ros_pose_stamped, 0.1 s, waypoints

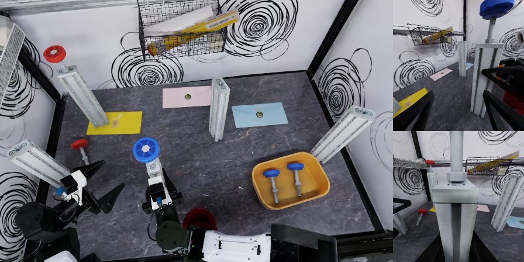R 242 117 235, 96 28 3, 28 -96 0, 30. L 241 244 238, 69 -72 2, -72 -69 -4, 89. Camera 15 4 865, 50 1 -87, -1 -100 -1
right_pose: {position: {x: 0.2423, y: 0.1168, z: 0.2351}, orientation: {x: -0.691, y: -0.097, z: -0.710, w: 0.100}}
right_gripper: {position: 0.0303}
left_pose: {position: {x: 0.2412, y: 0.2443, z: 0.2381}, orientation: {x: 0.639, y: -0.288, z: 0.661, w: 0.269}}
left_gripper: {position: 0.0892}

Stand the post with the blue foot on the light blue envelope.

right_pose: {position: {x: 0.2414, y: 0.1174, z: 0.2354}, orientation: {x: -0.691, y: -0.098, z: -0.709, w: 0.101}}
right_gripper: {position: 0.0112}
left_pose: {position: {x: 0.2412, y: 0.2443, z: 0.2380}, orientation: {x: 0.638, y: -0.288, z: 0.660, w: 0.272}}
left_gripper: {position: 0.0897}
